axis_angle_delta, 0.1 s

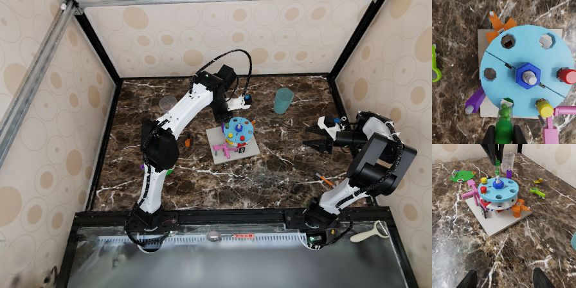R 272 -294 177, 35 86 -37, 93 -37 1, 55. L 366 9 168, 11 -26 -96, -97 -22 -5, 17. Camera -150 43 923, 47 1 -88, -2 -100 -2

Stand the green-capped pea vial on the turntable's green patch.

right position: 0.0 0.0 0.0; gripper: 5.6
left position: 0.0 -0.2 -0.8; rotation: 0.71 0.71 0.00 0.7; gripper: 0.0
